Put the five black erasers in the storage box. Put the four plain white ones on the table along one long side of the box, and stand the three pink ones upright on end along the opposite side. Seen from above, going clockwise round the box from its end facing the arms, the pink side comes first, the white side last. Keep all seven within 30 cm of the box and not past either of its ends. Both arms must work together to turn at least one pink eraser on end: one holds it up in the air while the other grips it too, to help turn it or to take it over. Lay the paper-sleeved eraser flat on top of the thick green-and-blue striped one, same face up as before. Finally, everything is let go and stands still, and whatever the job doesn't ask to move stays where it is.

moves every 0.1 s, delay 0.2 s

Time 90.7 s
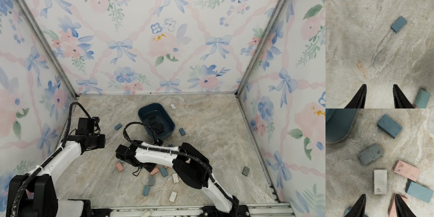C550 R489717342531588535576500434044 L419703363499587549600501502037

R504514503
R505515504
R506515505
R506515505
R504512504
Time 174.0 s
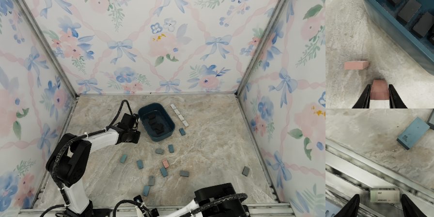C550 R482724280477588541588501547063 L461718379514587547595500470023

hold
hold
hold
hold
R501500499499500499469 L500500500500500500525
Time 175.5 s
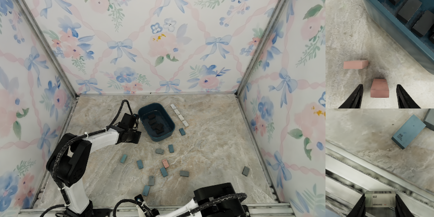C550 R484723281481589541588497548041 L461717379514588546595501470047

R478467534500488504490 L471457488501492499500
R477474535500485503490 L461472481500489500500
R474477534500483504490 L452484478498487501500
R470477534500482505490 L450493475497486502500
R466475534500481507490 L451494476498486501500
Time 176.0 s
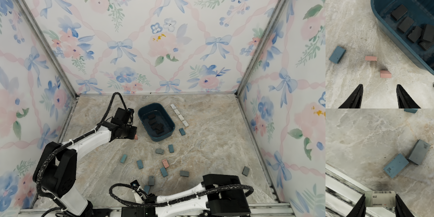C550 R480717295480590539584495554041 L456704377513586549597499476047

R464475534500481508490 L452493478500486501500
R464478535500481508490 L452492478500486501500
R465482535500481507490 L453492479501487501500
R465487535501480506490 L454493479500487501500
R466490535501480505490 L454495478500487502500
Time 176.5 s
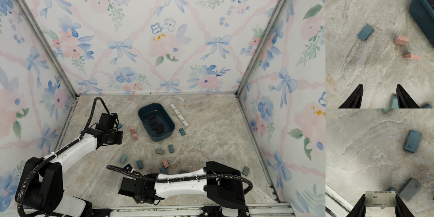C550 R472712313472590533573497569041 L437703368504587549600499494047

R467490534501480505490 L455496478500487502500
R466489536501481506490 L454498477500487502500
R466489536501481506490 L454498477500487501500
R467491536501481506490 L455498477500488501500
R469492532501482505490 L461498479499490501500
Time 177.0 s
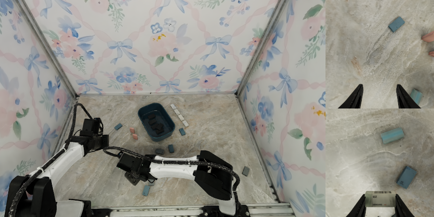C550 R464712328466590526559498581041 L419703360495587550599499513047

R475493522501485505490 L472498483499494501500
R479495516501487504490 L478499485499496501500
R482496513501489504490 L482500485499497501500
R481496513501490504490 L482499486499497501500
R483496514501492504490 L485498487499497501500
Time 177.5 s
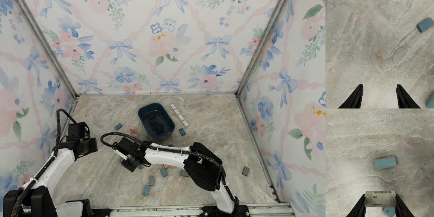C550 R458713339462590522546498589041 L407703355487587548597500526047

R485494511500493505490 L487498489
R486493506500495505490 L493499491
R487494504500496505490 L493499491500499500500
R487495504501496505490 L493498491
R487497506501496504490 L491498490500498500500
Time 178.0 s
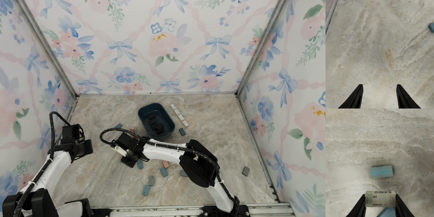C550 R456714343461590519541499591041 L403703353485587548596500529047

R486498508501496505490 L490497492
R486496508501497505490 L493498492
R487494505501498505490 L495498493
R486491503501498506490 L498498494
R487490503501498506490 L499497495
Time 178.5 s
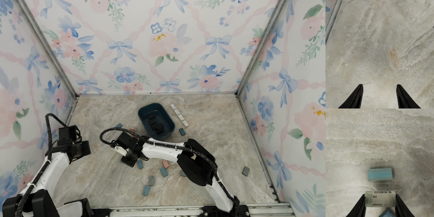C550 R456717344461591518539499592041 L400704351484587547595500532047

R487490503501498506490 L499497495
R487490503501499506490 L499497495
R488491503501499505490 L499497495
R491494502501500504490 L499499496
R495498501 L500501498
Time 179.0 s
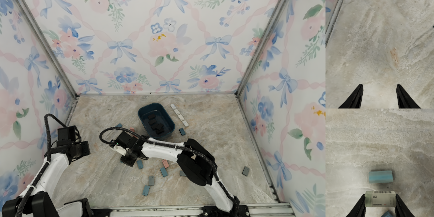C550 R453715345458589517538500593041 L399703350484586548595500531047

L500502499
R500502499
R501502499
R502502499
R501501499
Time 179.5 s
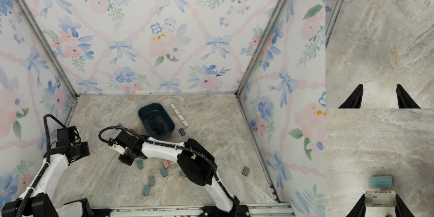C550 R452714345456588518538500593041 L399703350485587547595500531047

R501501499
R501501499
R502501499
R502501499
R502501499
R502501499
R502501500
R502501499
R501501499
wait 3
R497505502500499500490
R494509503500498500490
R492512504500497500490
R490511505500497500490
R489503505501496502490
R488497506502497503490
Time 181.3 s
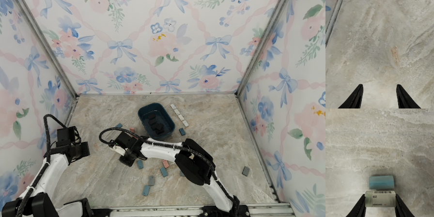C550 R452719345459590516538500593041 L399703350485587547595500531047

R489497506502497503490
R489499506502497503490
R489503506502497503490
R491501505501497503490
R491499505501498503490
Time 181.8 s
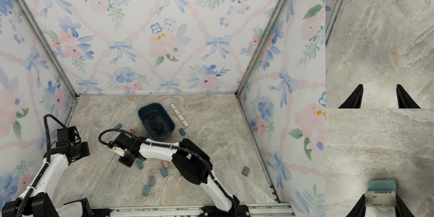C550 R451721345458590516536500593041 L399703350485587547595500531047

R492499504501498502490
R492499504501498502490
R492499504501498502490
R493499504501498502490
R494499503
R497500502
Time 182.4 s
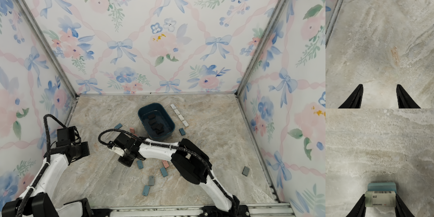C550 R450721346457589516536500593041 L399703350485587547595500531047

hold
hold
hold
hold
R501499501500500500523
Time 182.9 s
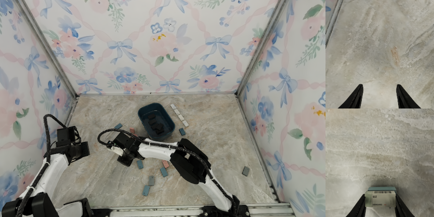C550 R449721346456588516534500594041 L399703350485587547595500531047

R501499501500500500523
R501499500500500500516
hold
hold
hold
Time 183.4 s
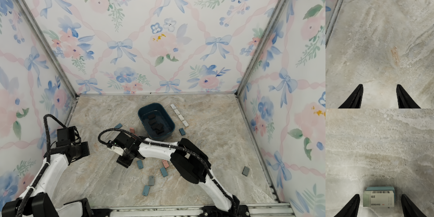C550 R449721347456588516534500594063 L399703350485587547595500531047

R500492499 L508500499499505500500
R500483499 L515500499498511500500
R503473499500501500500 L524501498497519500500
R505464499 L530501496495524500500
R517465500501505501500 L534501495494527500500
R526463503501508502500 L535500494494528500500
R535465505502511502500 L535499495494529500494
R539472507502513502500 L535498496495529500494
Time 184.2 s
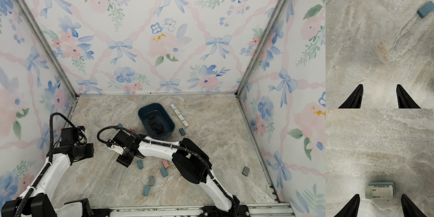C550 R452716346457589515535501594063 L409704349496589546600501506047

R540480507501514501500 L535498496495530501500
R539484507502514501500 L535498495495530501500
R537484508502514502500 L534498495495530501500
R537483509503514503500 L534498494495529501500
R536482509503514503500 L534498494495529502500
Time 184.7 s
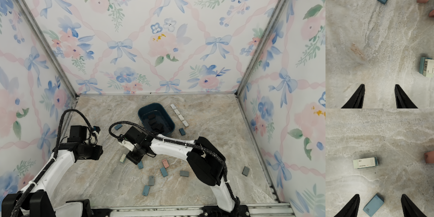C550 R465711348460590519547501588063 L420705349509591540597501475042

R536482509504514503500 L534498493495529502500
R536484509504514503500 L534498493495529502500
R537485508504514502500 L533498493495529502500
R538486508503514502500 L533499492495529503500
R538487508503514502500 L533499492495529503500
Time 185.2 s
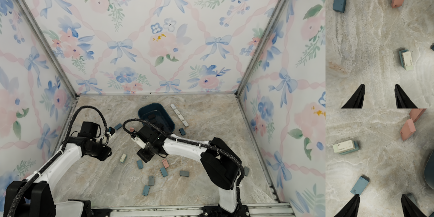C550 R479709350463589525559501581063 L432705349519593530583502444042

R539488508503514502500 L532499491495529503500
R539489507503514502500 L532499491495528503500
R539489507503514502500 L531499490496528503500
R539490507503514501500 L531499490496529503500
R539490507504514501500 L530499489496529504500
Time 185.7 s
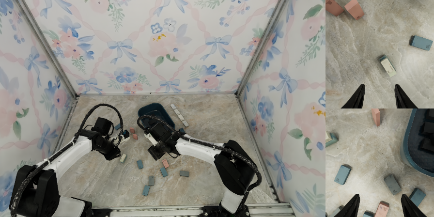C550 R495707353467589531571501570063 L445706349523596518556502417042

R539491506504513501500 L530499490495529504500
R540492505503513501500 L530500489496528505500
R539492506503514501500 L529500489496528505500
R539492506503514501500 L528501488496528505500
R539493504503513500500 L526501489497528506500
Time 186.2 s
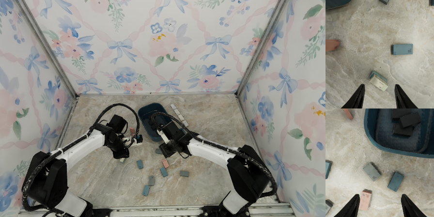C550 R509706356472589537581501558063 L458707348523597508524503403042

R540494504503513500500 L525501489497528507500
R541495503502513500500 L525501489498528507500
R541496503502513500500 L524502490498528507500
R541496502502513499500 L523502489498528507500
R540496501502513499500 L522503489498528508500
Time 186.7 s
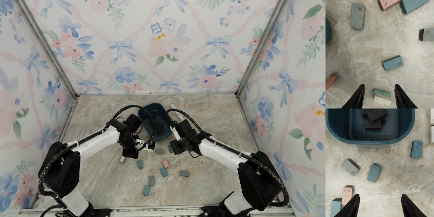C550 R522705359477588541588501547063 L470708347520598502493503400042

R540497500501513499500 L522503489499529508500
R541498500501513499500 L522503489499529508500
R542499499501513499500 L521504489499529508500
R541499498501512499500 L521504489500528508500
R540498498501511499500 L520505488500528508500
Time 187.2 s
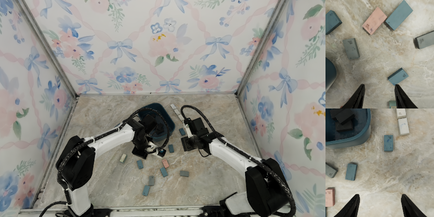C550 R538704362484587546595501531063 L483709347514599498456505410042

R539498498500511499500 L520505488500529508500
R538499498500510499500 L520505490500529508500
R536500497500510499500 L519506490500528508500
R532500496500508499500 L516507490500526508500
R524500495500506499500 L510506490500521508500
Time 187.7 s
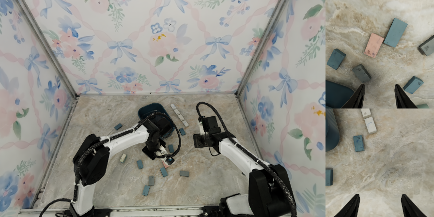C550 R554703365493587549599500514063 L495711347509600500429506430042

R520500494500505499500 L507506490499518507500
R516500494500504500500 L505506491499516507500
R515500494500504500500 L505506491499515506500
R513500494500503500500 L503507491499513506500
R509500494 L500505491498510506500
